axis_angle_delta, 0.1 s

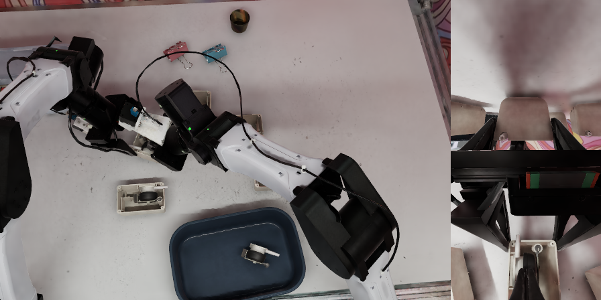R 352 112 55, 20 61 -77, 95 -31 0, 0. L 372 151 38, -17 -56 -81, 95 -30 0, 56. Camera 10 -15 878, 38 -2 -93, 1 -100 2

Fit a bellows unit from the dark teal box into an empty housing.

right position: 0.0 -0.5 2.7; rotation: -0.63 0.28 0.72 1.4
left position: 0.0 0.1 0.1; rotation: 0.80 -0.60 0.05 0.2; gripper: 7.8
